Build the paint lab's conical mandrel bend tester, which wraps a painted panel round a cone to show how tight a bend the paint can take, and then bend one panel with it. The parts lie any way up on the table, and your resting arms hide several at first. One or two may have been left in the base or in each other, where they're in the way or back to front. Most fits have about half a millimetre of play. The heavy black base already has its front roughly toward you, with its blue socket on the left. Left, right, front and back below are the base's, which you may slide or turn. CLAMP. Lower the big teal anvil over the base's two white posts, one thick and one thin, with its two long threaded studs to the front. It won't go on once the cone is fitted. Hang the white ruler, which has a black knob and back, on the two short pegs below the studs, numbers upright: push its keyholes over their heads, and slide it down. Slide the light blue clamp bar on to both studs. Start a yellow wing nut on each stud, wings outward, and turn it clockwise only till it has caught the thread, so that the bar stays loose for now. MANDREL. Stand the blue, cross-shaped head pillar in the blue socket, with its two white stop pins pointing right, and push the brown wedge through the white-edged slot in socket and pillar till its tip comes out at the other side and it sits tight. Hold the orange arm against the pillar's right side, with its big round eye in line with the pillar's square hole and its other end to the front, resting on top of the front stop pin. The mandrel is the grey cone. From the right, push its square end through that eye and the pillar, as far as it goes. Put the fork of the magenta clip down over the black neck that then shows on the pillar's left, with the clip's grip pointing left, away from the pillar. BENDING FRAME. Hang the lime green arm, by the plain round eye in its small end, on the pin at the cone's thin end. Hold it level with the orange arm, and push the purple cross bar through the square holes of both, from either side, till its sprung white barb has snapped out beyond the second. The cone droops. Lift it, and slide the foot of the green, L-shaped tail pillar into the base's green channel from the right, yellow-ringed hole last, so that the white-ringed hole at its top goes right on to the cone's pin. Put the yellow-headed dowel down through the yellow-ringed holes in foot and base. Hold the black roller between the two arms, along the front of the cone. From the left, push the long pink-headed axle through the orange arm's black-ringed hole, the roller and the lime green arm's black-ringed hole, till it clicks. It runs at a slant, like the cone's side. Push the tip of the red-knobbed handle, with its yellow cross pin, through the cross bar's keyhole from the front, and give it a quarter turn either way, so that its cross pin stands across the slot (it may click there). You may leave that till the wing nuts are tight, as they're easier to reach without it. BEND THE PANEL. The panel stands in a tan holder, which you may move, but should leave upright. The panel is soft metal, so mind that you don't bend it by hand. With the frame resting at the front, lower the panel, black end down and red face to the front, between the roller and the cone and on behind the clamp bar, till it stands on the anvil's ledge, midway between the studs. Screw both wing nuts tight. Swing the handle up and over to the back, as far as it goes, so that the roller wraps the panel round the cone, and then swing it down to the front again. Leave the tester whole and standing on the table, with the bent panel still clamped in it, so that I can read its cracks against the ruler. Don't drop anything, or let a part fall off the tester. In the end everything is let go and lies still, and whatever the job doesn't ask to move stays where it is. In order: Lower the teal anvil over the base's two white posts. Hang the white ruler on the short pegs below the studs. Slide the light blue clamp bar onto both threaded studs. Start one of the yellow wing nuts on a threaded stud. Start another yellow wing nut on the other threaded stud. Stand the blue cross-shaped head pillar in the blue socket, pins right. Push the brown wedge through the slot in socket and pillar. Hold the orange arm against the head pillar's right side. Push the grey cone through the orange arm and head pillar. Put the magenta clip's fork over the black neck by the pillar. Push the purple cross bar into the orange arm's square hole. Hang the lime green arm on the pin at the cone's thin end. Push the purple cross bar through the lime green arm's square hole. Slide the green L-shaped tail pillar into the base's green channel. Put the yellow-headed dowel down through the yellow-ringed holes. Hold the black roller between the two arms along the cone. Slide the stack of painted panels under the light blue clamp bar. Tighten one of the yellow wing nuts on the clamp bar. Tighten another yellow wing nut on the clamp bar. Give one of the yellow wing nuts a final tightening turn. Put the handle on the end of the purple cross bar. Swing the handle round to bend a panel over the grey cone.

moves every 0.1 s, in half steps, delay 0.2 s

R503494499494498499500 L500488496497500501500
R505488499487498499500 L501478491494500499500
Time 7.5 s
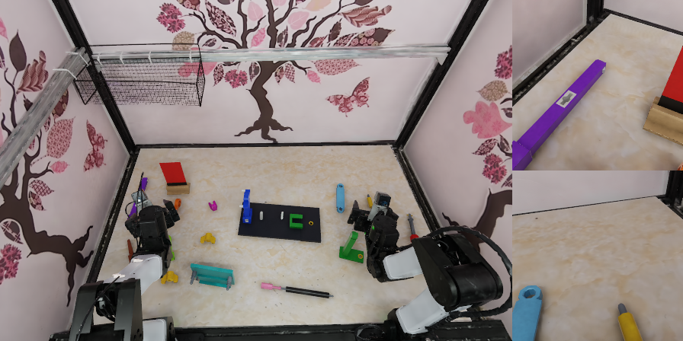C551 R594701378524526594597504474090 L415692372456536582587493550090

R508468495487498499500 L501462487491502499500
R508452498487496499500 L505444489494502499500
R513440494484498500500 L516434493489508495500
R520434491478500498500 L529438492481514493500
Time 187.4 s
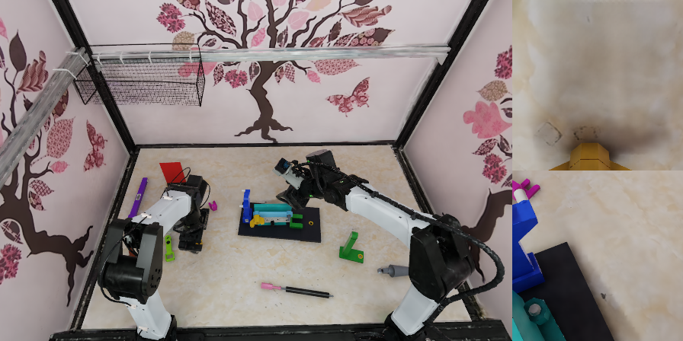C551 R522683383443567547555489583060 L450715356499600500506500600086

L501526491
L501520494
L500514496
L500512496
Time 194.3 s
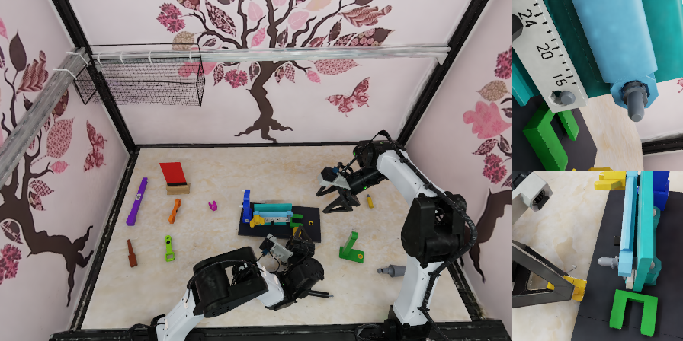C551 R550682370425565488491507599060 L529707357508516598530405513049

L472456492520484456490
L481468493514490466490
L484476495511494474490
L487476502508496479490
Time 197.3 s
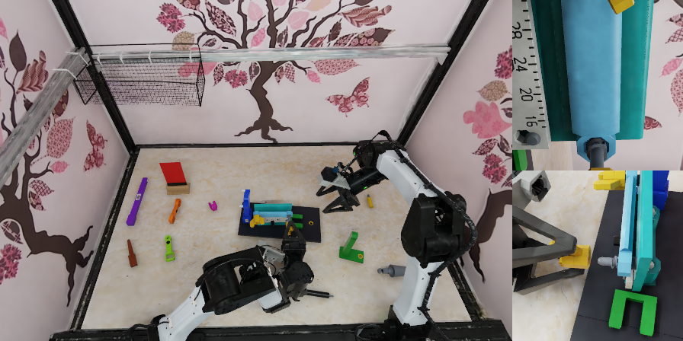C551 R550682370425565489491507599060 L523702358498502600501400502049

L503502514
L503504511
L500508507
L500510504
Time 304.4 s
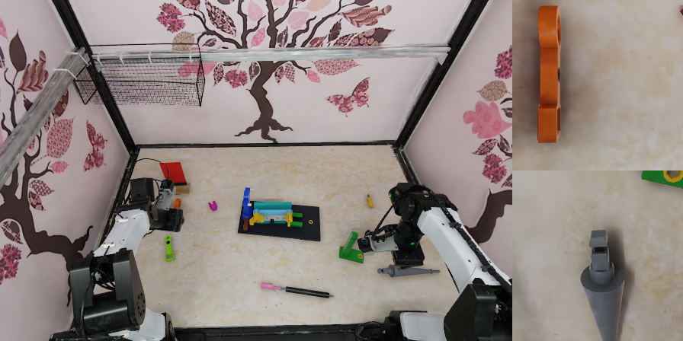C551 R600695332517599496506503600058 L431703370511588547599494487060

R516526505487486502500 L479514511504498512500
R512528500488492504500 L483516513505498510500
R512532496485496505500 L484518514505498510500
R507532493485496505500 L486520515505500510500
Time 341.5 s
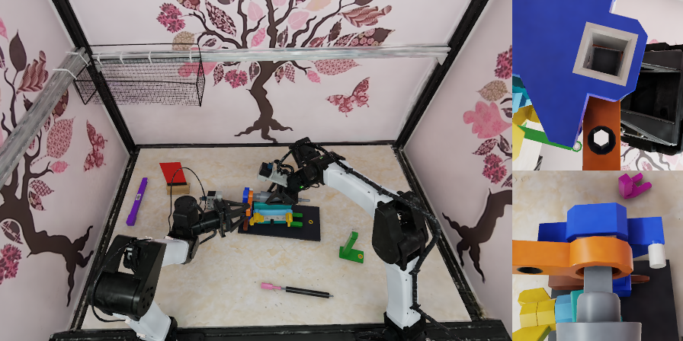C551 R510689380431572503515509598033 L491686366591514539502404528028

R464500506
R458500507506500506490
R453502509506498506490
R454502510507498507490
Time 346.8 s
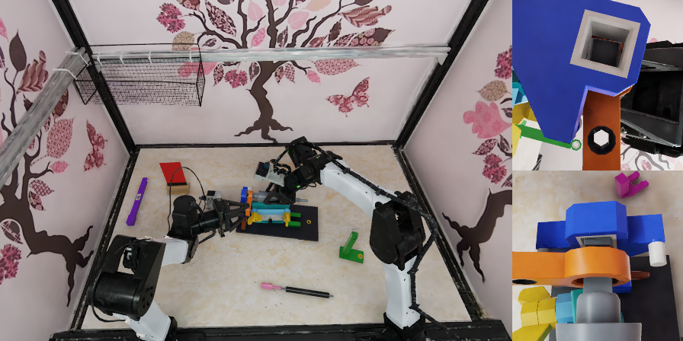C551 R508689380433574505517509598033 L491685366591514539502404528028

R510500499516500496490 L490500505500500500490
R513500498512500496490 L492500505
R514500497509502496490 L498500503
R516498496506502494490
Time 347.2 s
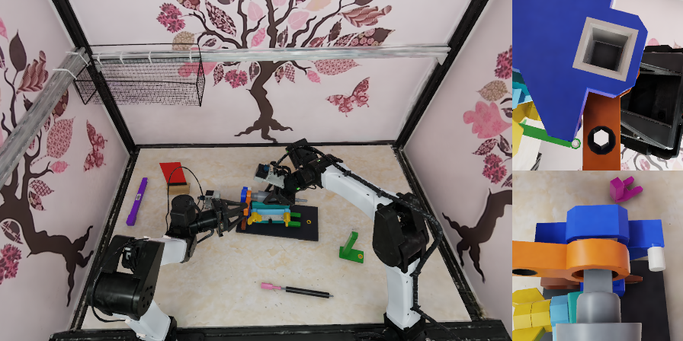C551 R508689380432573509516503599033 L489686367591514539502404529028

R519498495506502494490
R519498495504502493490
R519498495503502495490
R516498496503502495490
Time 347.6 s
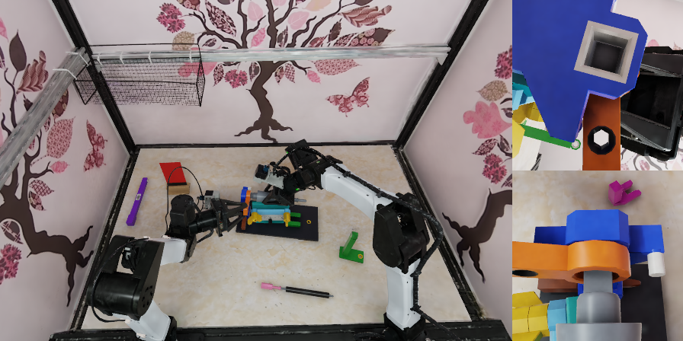C551 R507689380432572510515501599033 L489686367591514539502404529028

R515498495
R508500495
R505500496
R503500495
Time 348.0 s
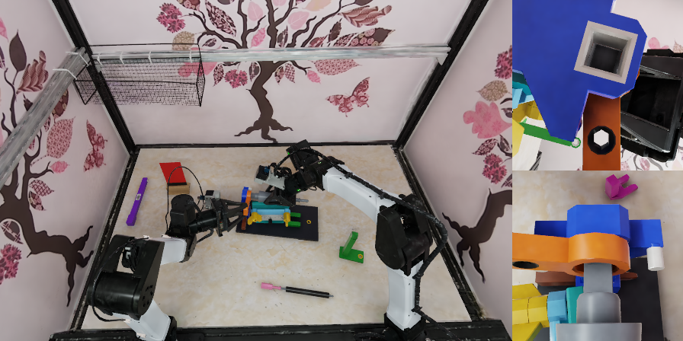C551 R509689380433574512516498599033 L489686367592514538502404529028

R502500497
R502500497
hold
hold
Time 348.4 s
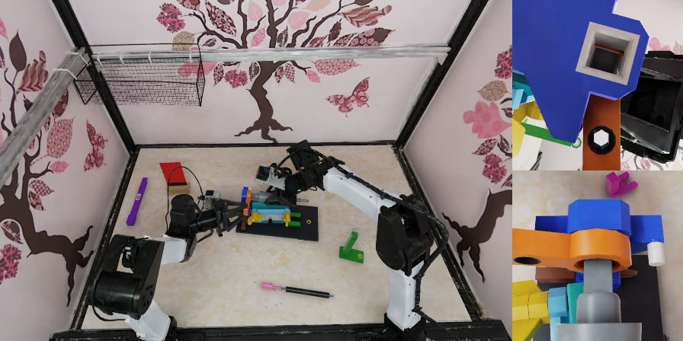C551 R509689380434574512516498599033 L489686367592514538502404529028

hold
hold
hold
R500498500497500505490
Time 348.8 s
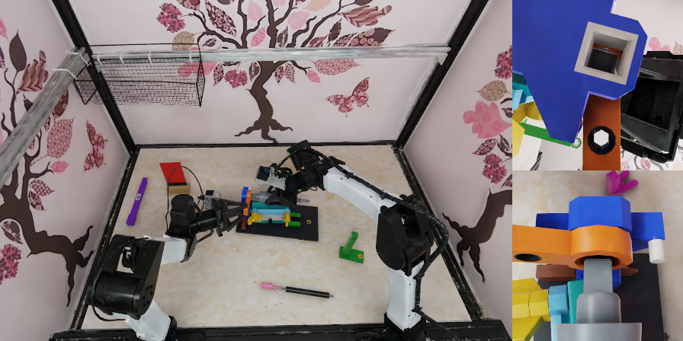C551 R509689380434574512516498599033 L489686367592514538502404529028

R501498503496502507490
R494498506498502508490
R486496508499500506490
R481496507
R480496506
R478496505
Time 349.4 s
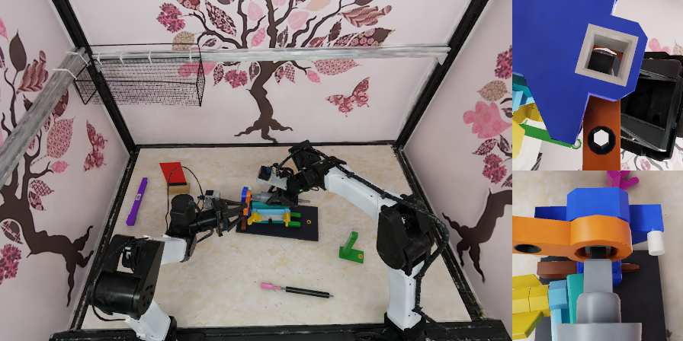C551 R510690380434574511517500599033 L489686367591514538502404529028

R478496505
R476496504
R476496504
R476496504
R478496505
R478496505
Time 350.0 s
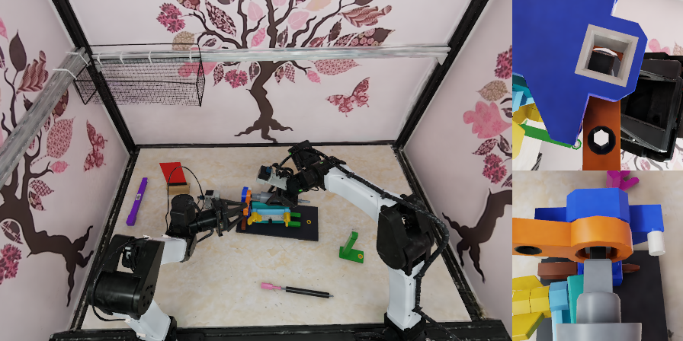C551 R510690380434574511517501599033 L489686367591514538502404529028

R480496506
R480496506
R480496506
R486498508
R489498507
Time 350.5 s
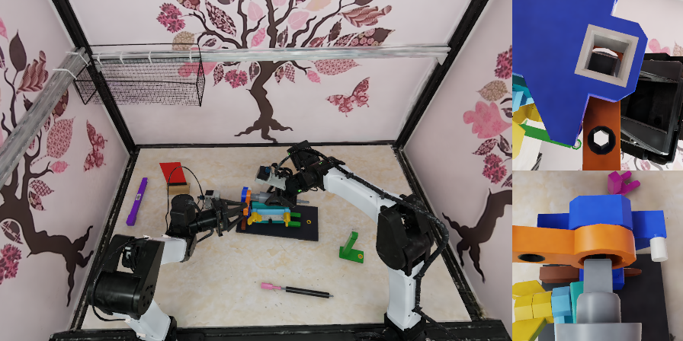C551 R509689379433574511517501598033 L489686367591514538502404529028

R492500505
R495500504
hold
hold
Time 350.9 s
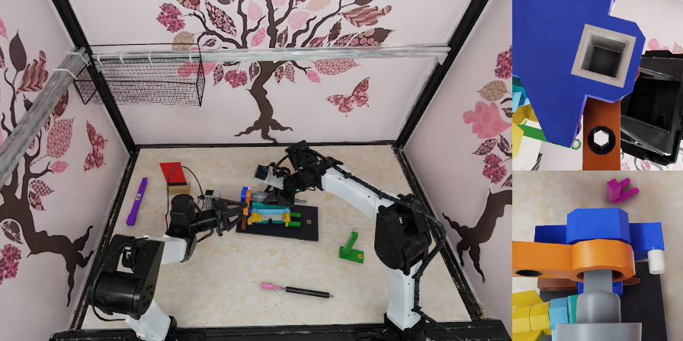C551 R507689380433573512517500599033 L489685367591514538502404528028

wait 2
R497500498498500499490
R492502498495502497490
R488502497
R487502499498502496490
R487500499
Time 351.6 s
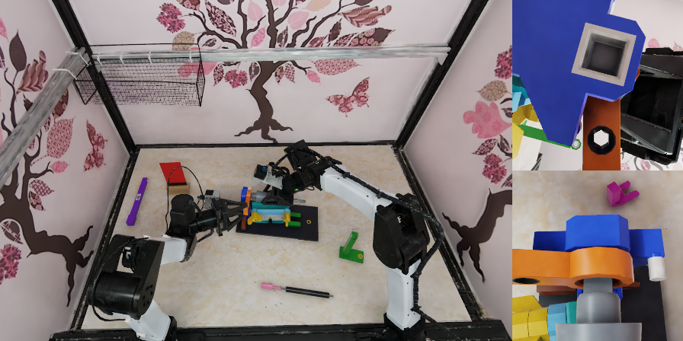C551 R506689380432573511517501599033 L489685367591514538502404528028

R487500499502500497490
R487500499
R481500500
R476498502
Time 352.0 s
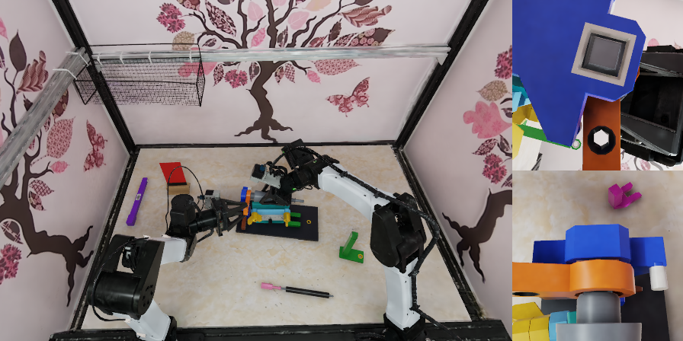C551 R505689380433573510517502598033 L489685367591514538502404528028

R473498502
R473500502507498500490
R475500503506498501490
R475500503508498502490
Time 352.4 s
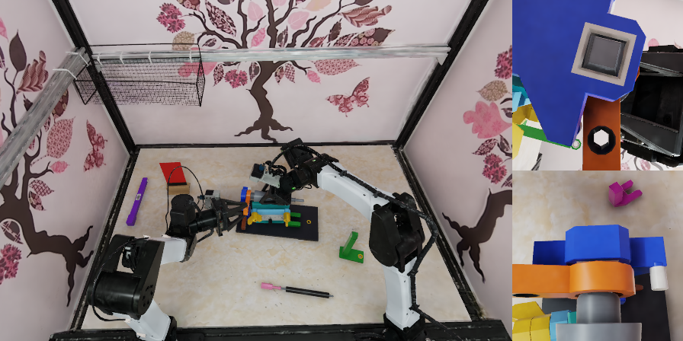C551 R505689380434574509517503598033 L489685367591514538502404528028

R475500503508498502490
R475500503508498502490
R475500503508498502490
R475500503508498502490
R475500503508498502490
R475500503508498502490
R475500503508498502490
R475500503508498502490
R475500503508498502490
R475500503508498502490
R485500502511498502490
R493498503516498500490
R496498502516498500490
R496496502514498499490
R498490499510500499490
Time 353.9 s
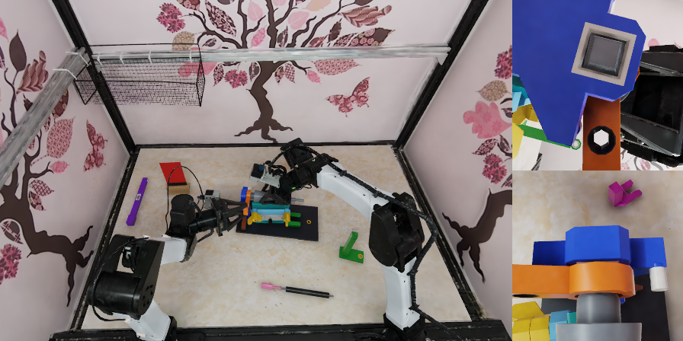C551 R505689381434574510517502599033 L489685367591514538502404528028

R500484496507500500490
R500492496505502499490
R501498494504500498490
R501498494
R500500496
R501502498
R500500500
R502498501507502497490
R498498499505500499490
R497498498
R497498498
R497498498
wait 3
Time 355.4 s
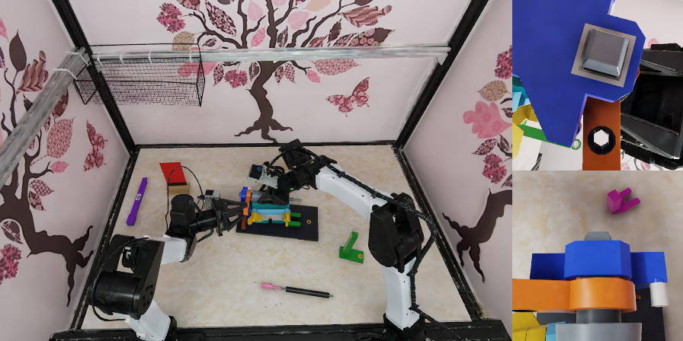C551 R503689381433573511516500599033 L489685367591514538502404528028

hold
R502498497
R502498497
R504498498
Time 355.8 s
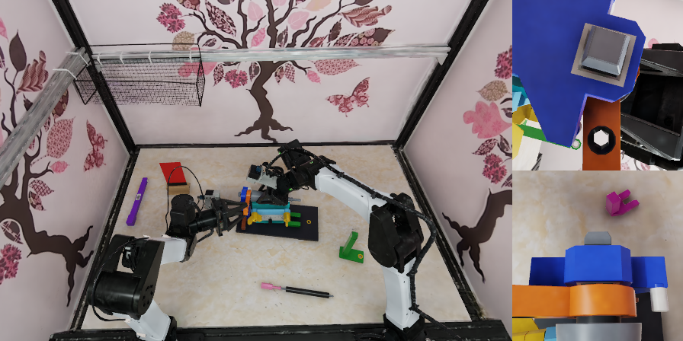C551 R503689381433573512516498599033 L489685367591514538502404528028

R504498498
R504498498
R504498498
R502498497
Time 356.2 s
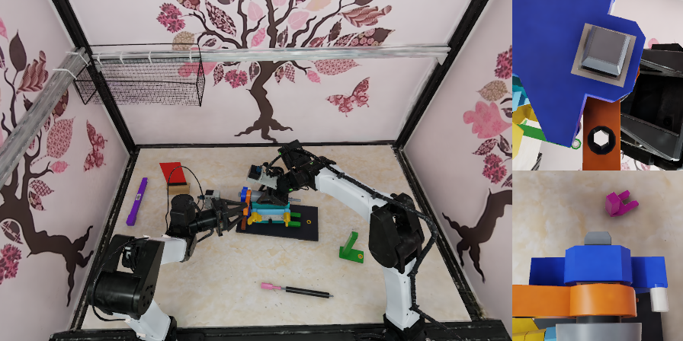C551 R503689381433573512516498599033 L489685367591514538502404528028

L498500499500500500514
L499500502500500500511
L499500502500498500510
hold
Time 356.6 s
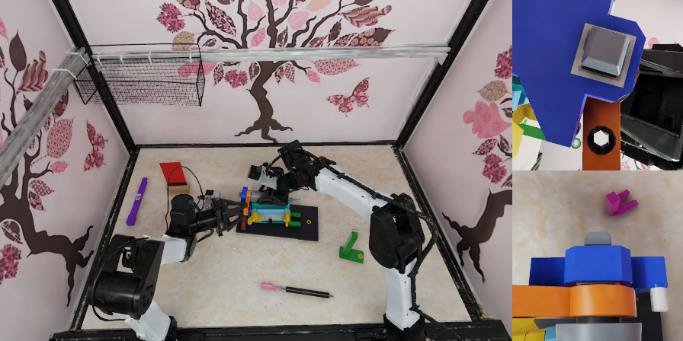C551 R503689381433573513516497599033 L489685367592514538502404528033

hold
hold
hold
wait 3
R493500496490500501490
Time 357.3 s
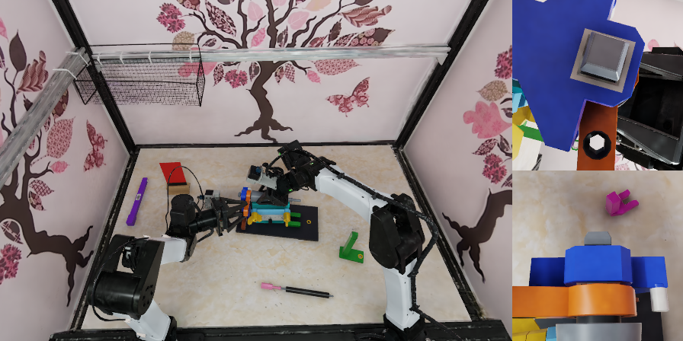C551 R503689380433573513516497599033 L489686367591514539502404528038

R484500492481498505490
R485500498481500505490
R484502504484500507490
R487496511501500505490
R489490514517500503490
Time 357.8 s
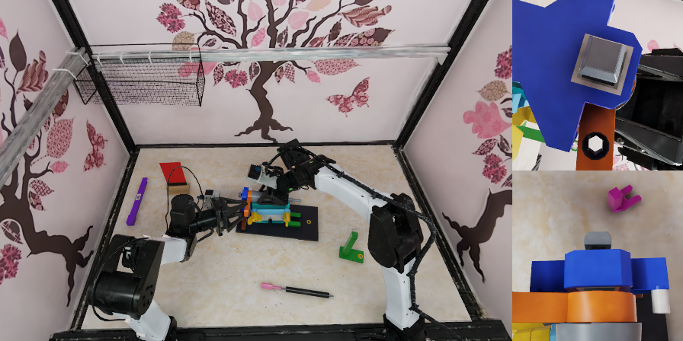C551 R503689380435575511517500599033 L489685367591514539502404528038

R487494511517498503490
R487500506514498504490
R489502503510498504490
R491502504500498504490
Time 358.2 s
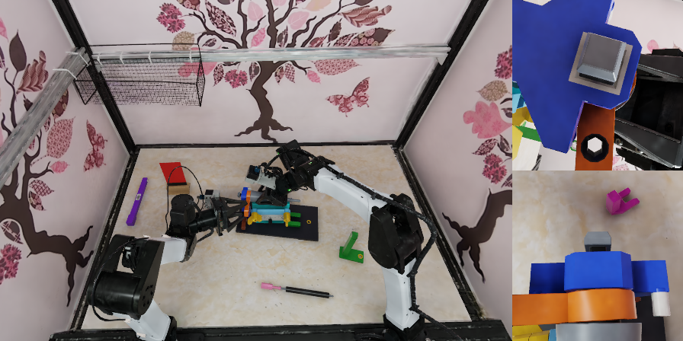C551 R502689380434574513517498598033 L489685367591513539502404528038

R492502505492498505490
R492502505491498504490
R492502505492498505490
R491502504492498505490
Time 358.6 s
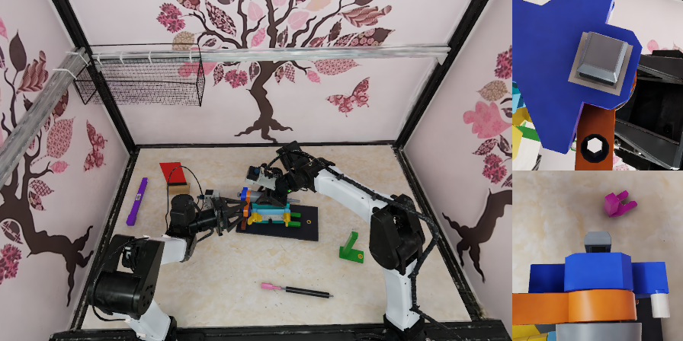C551 R502689380434574514517496598033 L489685367591513539502404528038

R490502505494498506490
R490502505494498506490
R490502505494498506490
R490502505494498506490
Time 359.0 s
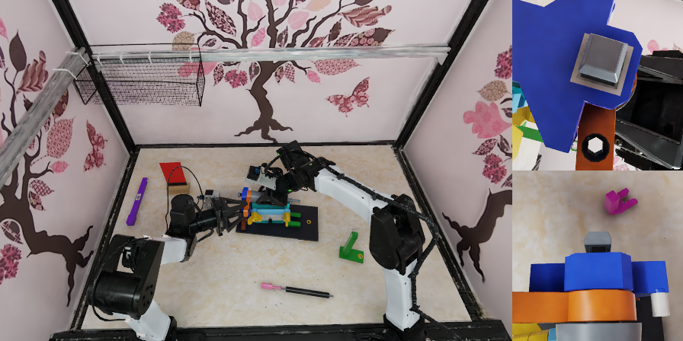C551 R502689380434574514518497598033 L489685367591514539502404528038

R491502504497498505490
R492502502
R493500503
R495500504
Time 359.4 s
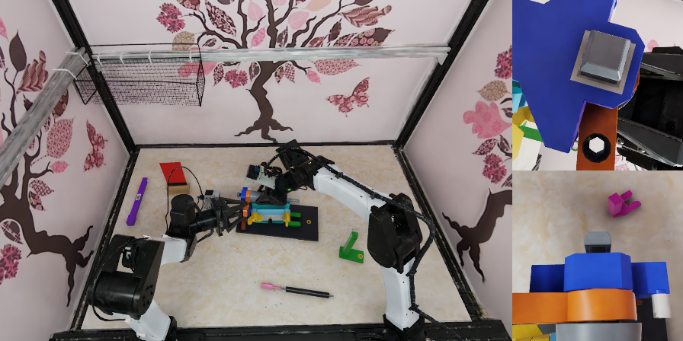C551 R502689380433574512517500599033 L489686367591514539502404528038

R495500504
R495500504
R495500504
R495500501
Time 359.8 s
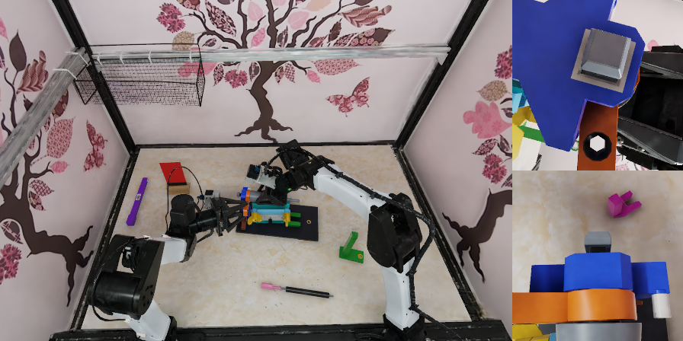C551 R502689381433573511517500599033 L489686367591514539502404528038

R496500502
R496500502
R496500502
R496500502
R496500502
R496500502 L492496479502508501500
R496500502 L483490459504516500500
R496500502 L460496466505508503500
R496500502 L445506483505500508500
R496500502 L437524511502488515512
R496500502 L438536532501480522512
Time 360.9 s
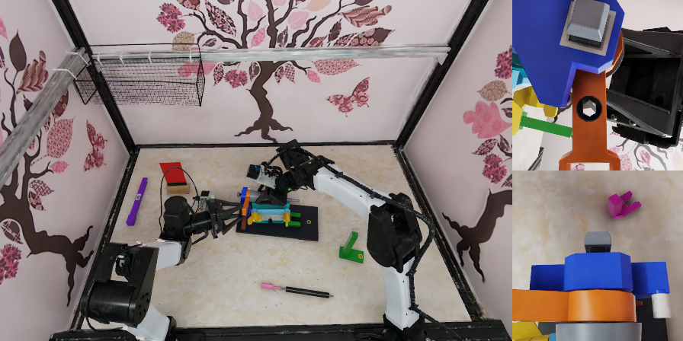C551 R502689381433573511517500599033 L485683364592512538503403525038

R496500502 L458534526500486519507
R496500502 L457534537500482523500
R496500502 L450534551501476529500
R496500502 L454528549502478527500
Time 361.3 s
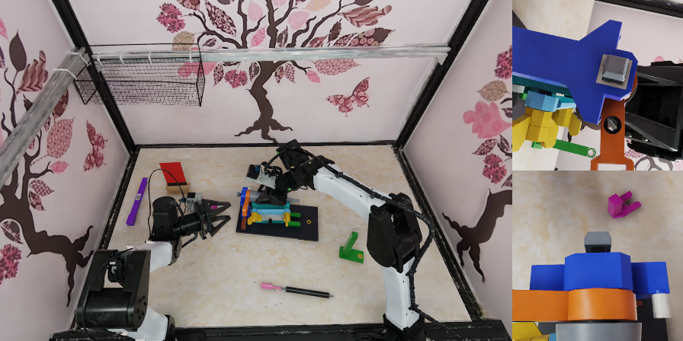C551 R502689381433573511517500599033 L476688366587519546508404526049

R496500502 L445536551498476529500
R496500502 L441546551494474534500
R496500502 L451538543494478529500
R496500502 L459544541492478533500
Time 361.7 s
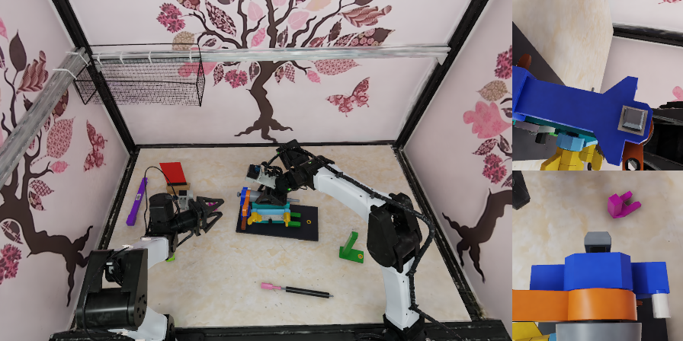C551 R502689381433573511517500599033 L470691371579527554515405525049

R496500502 L466552540487478537500
R496500502 L467558546486476543500
R496500502 L469560547485474547500
R496500502 L477562538485476552500
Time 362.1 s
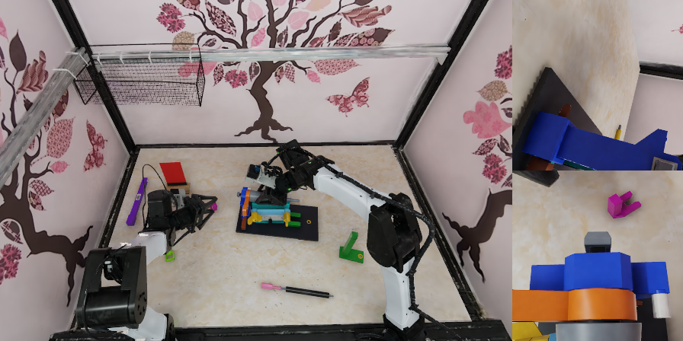C551 R502689381433573511517500599033 L462696378565541564527409531049

R496500502 L482562533486478554500
R496500502 L483556527486480557500
R496500502 L484550526488482558500
R496500502 L484546518488486558500
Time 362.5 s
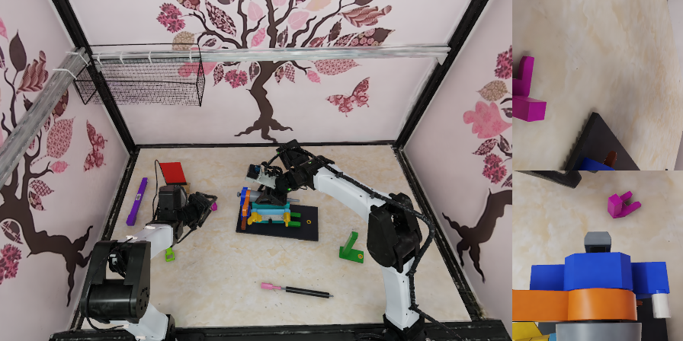C551 R502689381433573511517500599033 L460702382547558567543419540049

R496500502 L483542516488488558500
R496500502 L480538509490490559500
R496500502 L480532506490490559500
R496500502 L482526503491492560500
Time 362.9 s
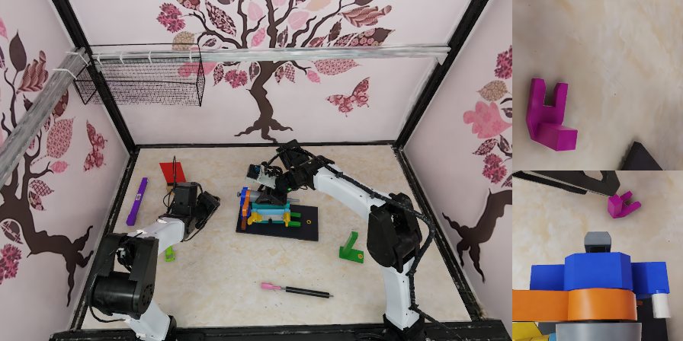C551 R502689381433573511517500599033 L461707385527569567560434545049

R496500502 L479522504491492560500
R496500502 L478516501493494561500
R496500502 L478512498492494563500
R496500502 L480506495492494563500
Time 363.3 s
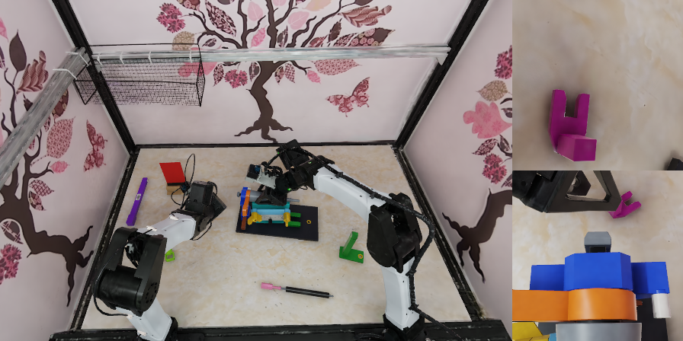C551 R502689381433573511517500599033 L461709385509575566572449547049

R496500502 L482500496493496561500
R496500502 L485496493493496557500
R496500502 L488496493494498552500
R496500502 L493496493494500548500
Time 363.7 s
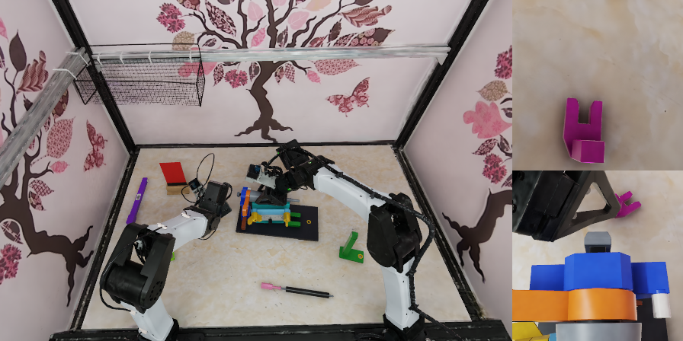C551 R502689381433573511517500599033 L462709384488575565583471548049

R496500502 L493496493493500542500
R496500502 L494498494493500538500
R496500502 L497498493494500534500
R496500502 L497504493493500526500
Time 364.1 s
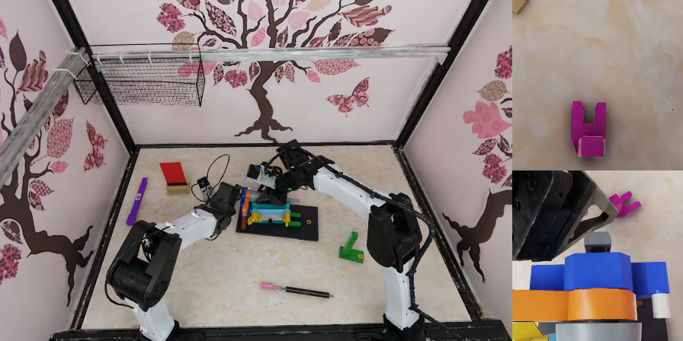C551 R502689381433573511517500599033 L463707384476572566587486547049

R496500502 L495510492491500523500
R496500502 L491510495491500518500
R496500502 L493508496493500515500
R496500502 L495504497494500513500
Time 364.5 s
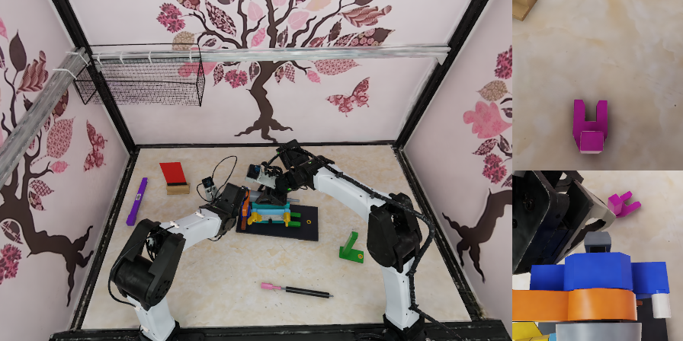C551 R502689381433573511517500599033 L464707383472570565588493546049

R496500502 L495504497494500513500
R496500502 L495504497494500513500
R496500502 L494504499494500513500
R496500502 L496504500495498511500
R496500502 L496504500496498507500
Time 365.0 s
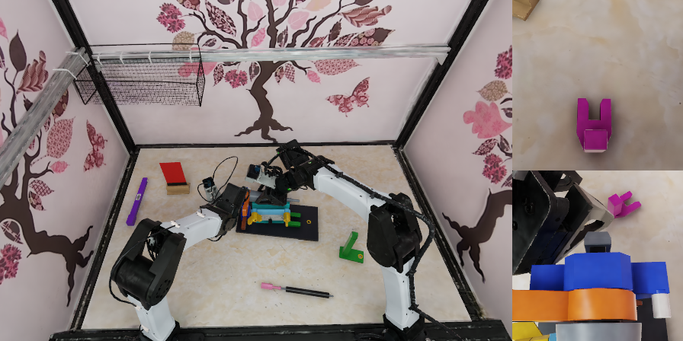C551 R502689381433573511517500599033 L464707383470570565589496546049

R496500502 L497502498
R496500502
R496500502
R496500502
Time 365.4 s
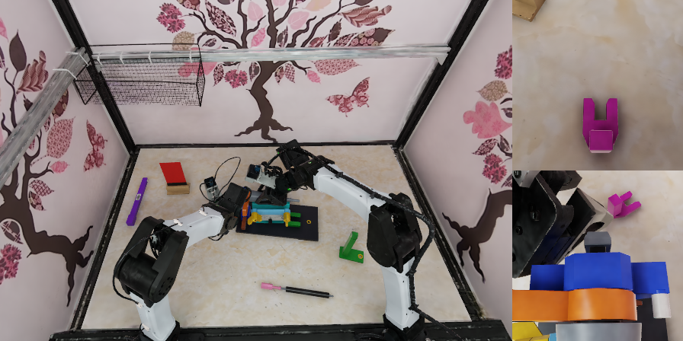C551 R502689381433573511517500599033 L464708383467570563589500546049

R496500502
R496500502
R496500502 L496510521504502498500
R496500502 L490518539505504496500
R496500502 L492518540505504496500
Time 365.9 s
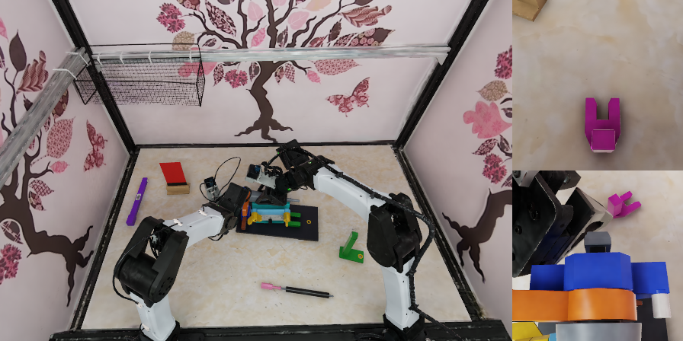C551 R502689381433573511517500599033 L464708383467570563589500546049

R496500502 L489520538503502495500
R496500502 L491518534504502493500
R496500502 L492520533504502493500
R496500502 L494516525504502493500
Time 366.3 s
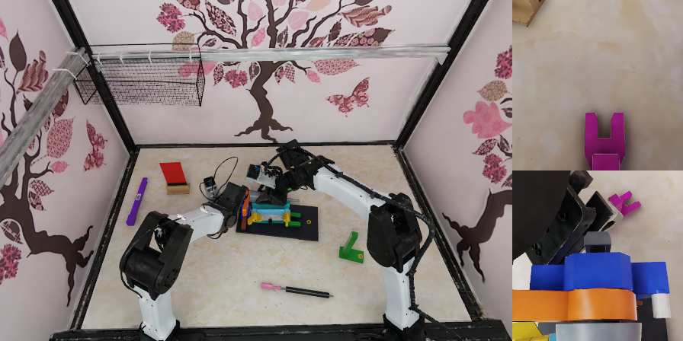C551 R502689381433573511517500599033 L462712386466570563589502546049

R496500502 L495514523504502493500
R496500502 L499510521504502493500
R496500502 L496514521501502494500
R496500502 L495516520
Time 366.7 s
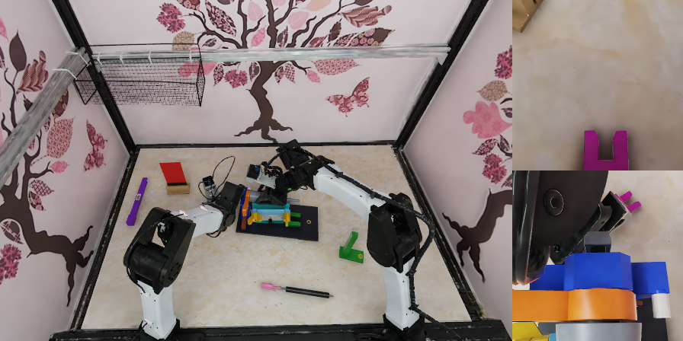C551 R502689381433573511517500599033 L460714389466570563589501546049

R496500502 L497508517501502494500
R496500502 L501508514503502495500
R496500502 L505510515503502495500
R496500502 L506512513
